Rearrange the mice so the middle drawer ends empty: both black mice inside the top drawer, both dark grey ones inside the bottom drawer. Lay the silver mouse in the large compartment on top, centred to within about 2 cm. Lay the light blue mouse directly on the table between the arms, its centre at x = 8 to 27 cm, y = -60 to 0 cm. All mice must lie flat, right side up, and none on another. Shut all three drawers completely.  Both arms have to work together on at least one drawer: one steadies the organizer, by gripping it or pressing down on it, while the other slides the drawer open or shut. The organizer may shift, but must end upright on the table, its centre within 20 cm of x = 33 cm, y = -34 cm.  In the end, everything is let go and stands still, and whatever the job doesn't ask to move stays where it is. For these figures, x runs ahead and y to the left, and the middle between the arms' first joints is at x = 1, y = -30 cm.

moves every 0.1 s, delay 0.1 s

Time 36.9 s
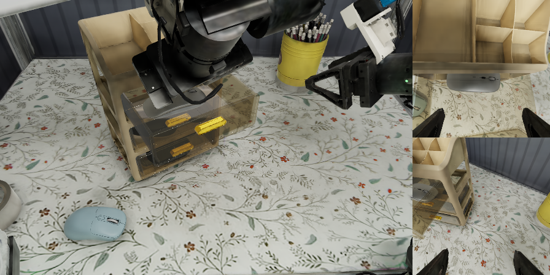C545 R548568358435543563571502571071 L493559341483578560583478552087

hold
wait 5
L496512509500500503500
L492523518500501506500
L493523517500501506500
L487523521500499506500
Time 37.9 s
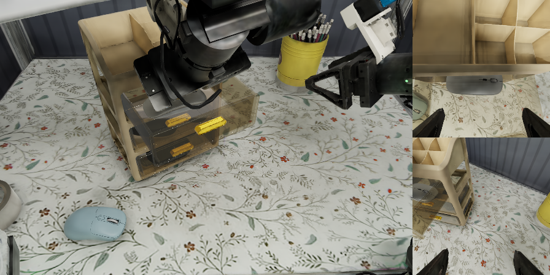C545 R548568358435543563571502571071 L492562342480578559584483552087

L485522522501499506500
L483523518500498507500
L485518514500498506500
L493507509
L496504506
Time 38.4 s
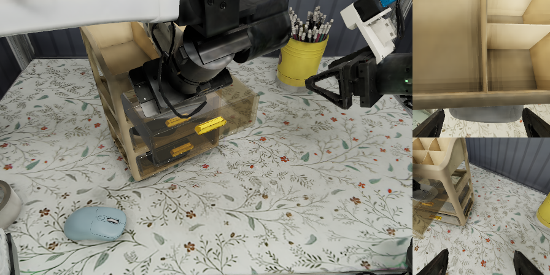C545 R548568358435543563571502571071 L487570348472577557584491554087

L497504504
L496504503
L496504503
L497503503
L498501502
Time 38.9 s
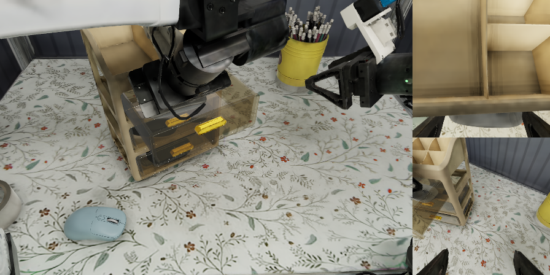C545 R548568358435543563571502571071 L486571349471577557584491554087

hold
L498501503503497496500
L497501505506494492500
L496503506507495492500
L497501507508497492500
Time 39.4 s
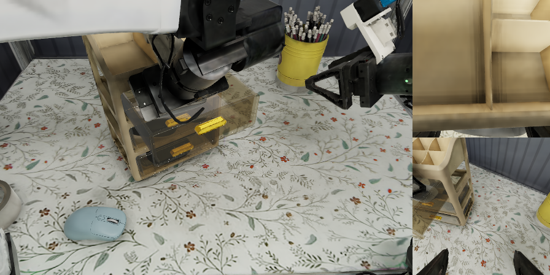C545 R548568358435543563571502571071 L485574350470576558583491555087

L502496507508500491500
L506496508507502491500
L510498506505504490500
L512501504504506489500
L518503504501504487500
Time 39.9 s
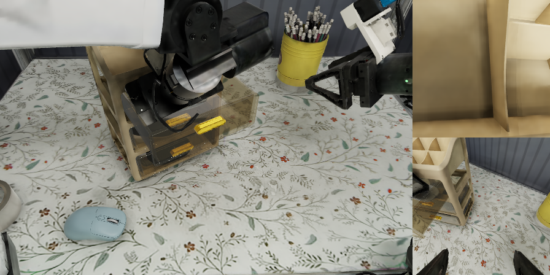C545 R548568358435543563571502571071 L484575352474572564583483553087

L525504505498502484500
L525506501494500485500
L525508497490500484500
L525508493487499483494
L524508489485499484494
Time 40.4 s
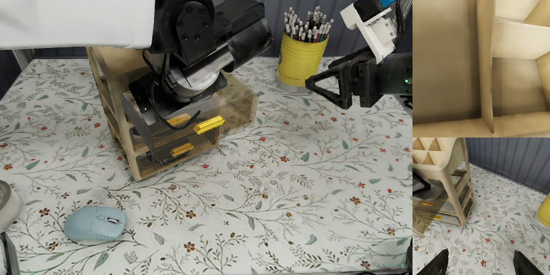C545 R548568358435543563571502571071 L487575353480574564582477552086

L522507485484499484500
L519503484484499486500
L518499484485499486500
L518497487486499486500
L516498489489499488500
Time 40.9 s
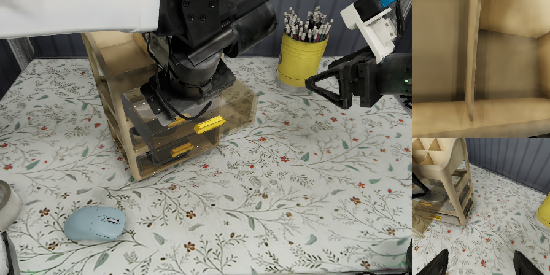C545 R548568358435543563571502571071 L492576350491584553578473557082

L512499491491500490500
L509499491493501493500
L504498493495502496500
L501497495498503499500
L499496496499502500500
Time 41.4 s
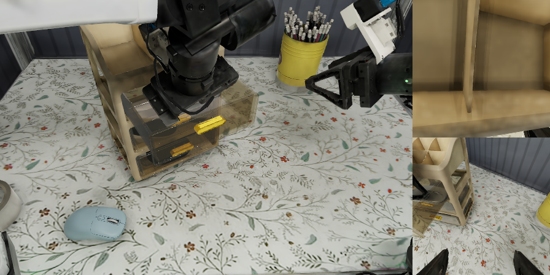C545 R548568358435543563571502571071 L493577349495588548576473558082

L497496494500503501500
L495496493500503501500
L495496493
L497494494
L499494494
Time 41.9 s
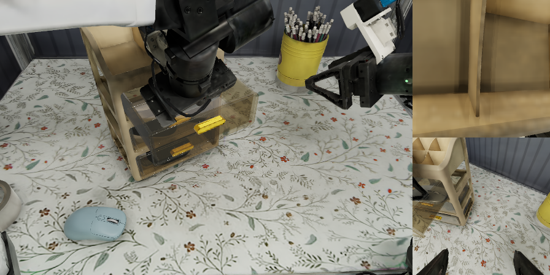C545 R548569358435543563571502571071 L492577349494588548578474557081

L500494495
L499494495
L499494495
L499494495
L500496496
L501499498
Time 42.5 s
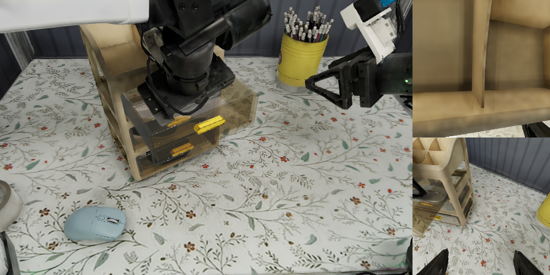C545 R548569358435543563571502571071 L492576348495587549578473556081

L501501498
L502502499
L502502499
L502502499
L502501499
L502501499
L502501499
